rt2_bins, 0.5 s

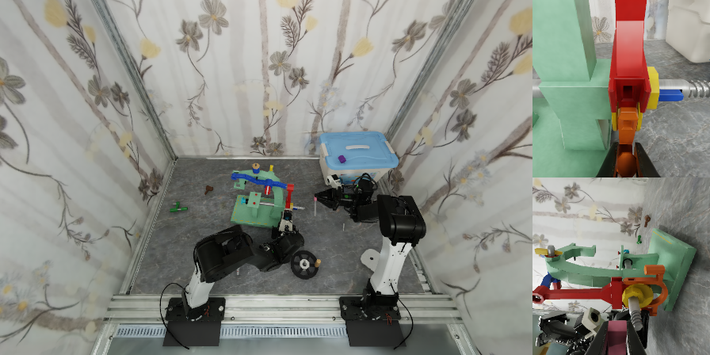R 389 -160 134, 14 99 -1, 11 -2 -99, 15. L 312 -26 76, 95 -15 -28, -16 -99 0, 15. Camera -126 60 897, 63 0 -78, 0 -100 0

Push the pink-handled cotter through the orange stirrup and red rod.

0 128 128 128 128 128 128 255 128 128 128 128 128 128 254
